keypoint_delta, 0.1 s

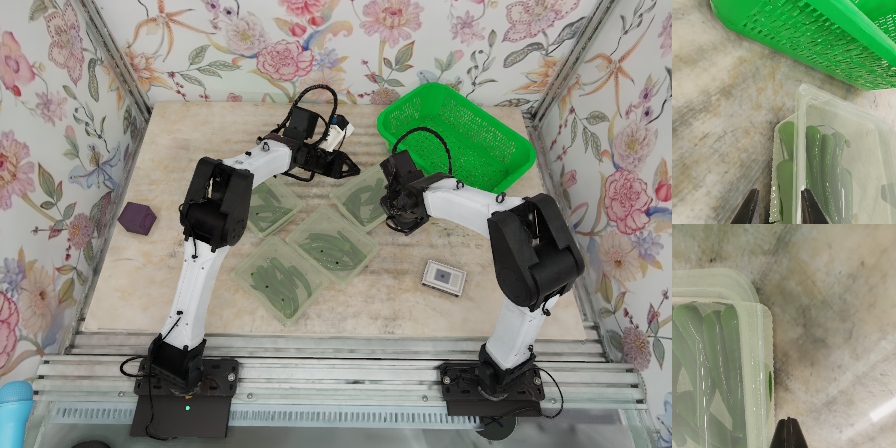R 153 836 516, -4 92 38, 58 33 -74, 2. L 50 822 642, 82 56 13, 51 -59 -62, 24. Camera 885, 1 86 51, 100 -1 0

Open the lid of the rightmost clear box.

R496503505499499503504501496 L499500500498503502503498496
